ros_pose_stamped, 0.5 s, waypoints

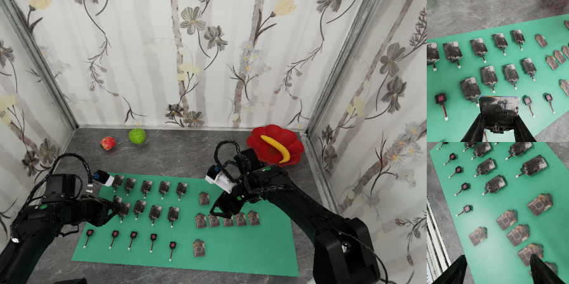R 278 -74 152, 3 59 -81, 84 -45 -30, 70. L 257 259 145, 50 -45 -74, -41 -88 25, 33. Camera -99 -41 874, 67 -1 -74, 3 -100 4
right_pose: {position: {x: 0.2778, y: -0.0744, z: 0.1522}, orientation: {x: -0.836, y: -0.453, z: -0.161, w: 0.264}}
right_gripper: {position: 0.0695}
left_pose: {position: {x: 0.2570, y: 0.2592, z: 0.1455}, orientation: {x: 0.919, y: -0.162, z: 0.306, w: 0.190}}
left_gripper: {position: 0.0333}

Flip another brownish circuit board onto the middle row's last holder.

right_pose: {position: {x: 0.2887, y: -0.1041, z: 0.0822}, orientation: {x: -0.784, y: -0.607, z: -0.080, w: 0.104}}
right_gripper: {position: 0.0688}
left_pose: {position: {x: 0.2752, y: 0.3198, z: 0.0905}, orientation: {x: 0.979, y: -0.100, z: 0.159, w: 0.083}}
left_gripper: {position: 0.0222}
